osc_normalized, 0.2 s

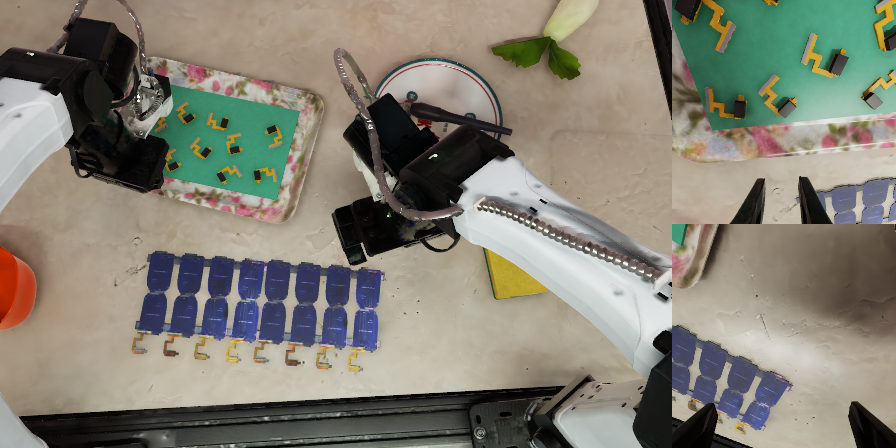R 259 -116 82, 4 17 -98, 24 -96 -16, 92. L 373 188 60, -1 -6 -100, -40 -91 6, 27. Camera 92 -29 750, 27 -4 -96, -11 -99 2

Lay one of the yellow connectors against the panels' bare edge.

[0.132, -0.057, 0.010, 0.027, -0.035, 0.147, -0.99, 0.168, 0.006, -0.009, 0.014, -0.009, -0.075, 0.43]
